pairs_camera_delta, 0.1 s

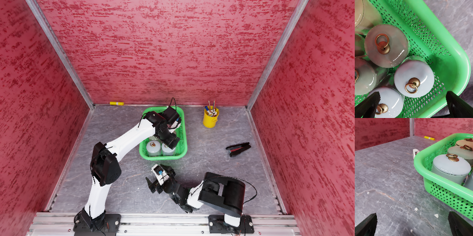R -114 282 850, -66 -36 66, 72 -55 43, 89. L -50 120 892, 15 45 88, 77 51 -39, 89. Camera 923, 1 -62 -78

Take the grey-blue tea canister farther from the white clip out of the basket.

R: position x=-48 y=-1 z=-3 rotation rx=+1.7 ry=-5.4 rz=-2.1 | L: position x=+0 y=+2 z=-1 rotation rx=-1.3 ry=-0.3 rz=+0.9
